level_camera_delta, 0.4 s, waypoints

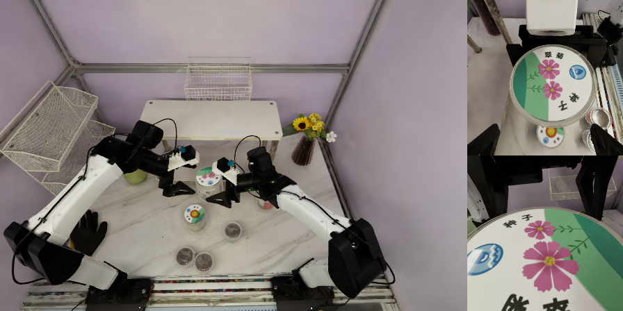R -64 630 383, -96 29 1, 2 5 100, 83. L -122 585 388, 76 65 5, 6 1 -100, 91. Camera 885, 1 77 64, 100 -1 0

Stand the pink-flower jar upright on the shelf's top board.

R510427522504520502496 L463537473498484500501
